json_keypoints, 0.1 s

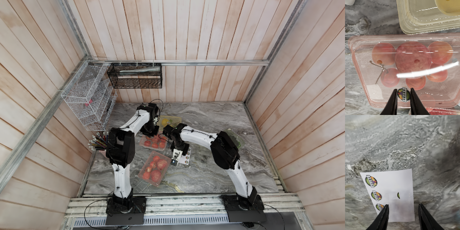R 277 10 33, -2 -7 -100, 37 92 -8, 44. L 369 193 94, 0 0 -100, -27 -96 0, 18. Camera -123 67 901, 64 -1 -77, -2 -100 0
{"right": {"points": [279.6, 19.1, 153.1, 264.8, -19.1, 35.9, 288.7, 39.6, 31.0]}, "left": {"points": [369.0, 193.1, 214.0, 363.7, 175.1, 93.9, 373.8, 211.7, 94.0]}}

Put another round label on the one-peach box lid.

{"right": {"points": [279.6, 19.1, 153.1, 264.6, -19.6, 36.0, 288.9, 40.2, 31.0]}, "left": {"points": [368.0, 192.7, 214.9, 362.8, 177.2, 95.0, 371.2, 207.6, 94.9]}}
